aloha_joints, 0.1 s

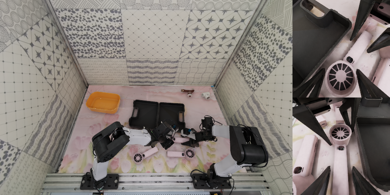R joints -3 92 34 -27 -49 -85, 229 -191 26, 9 76 -65, 99 -12 0, 49. L joints -59 110 60 -1 0 1, 238 -91 35, 31 -54 -78, -86 -51 1, 77. Camera -120 62 886, 64 -1 -77, -1 -100 1
[-1.034, 1.920, 1.044, -0.021, -0.007, 0.022, 0.86, -0.052, 1.609, 0.586, -0.473, -0.859, -1.490, 0.54]

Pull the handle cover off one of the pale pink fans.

[-1.035, 1.922, 1.033, -0.002, -0.005, 0.020, 0.44, -0.052, 1.620, 0.591, -0.478, -0.860, -1.501, 0.18]
